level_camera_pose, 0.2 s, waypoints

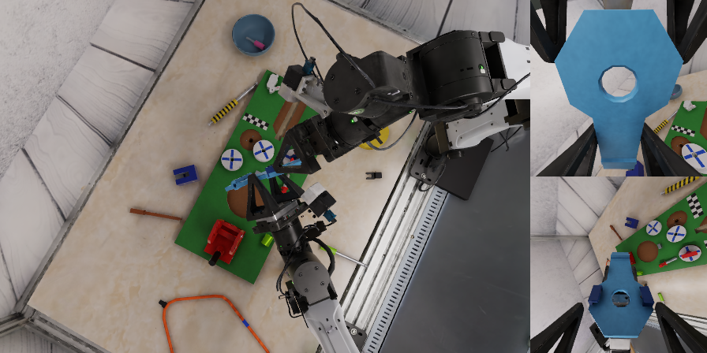R 54 504 99, -61 74 -30, 62 67 41, 93. L -1 572 76, -39 -19 90, 62 67 41, 50. Camera 845, 0 99 13, 100 0 0
R513626275439574470562567541093 L500643269461481590562567541050

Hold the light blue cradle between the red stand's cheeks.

R512628274439574471562567541093 L500643269461481590562567541007
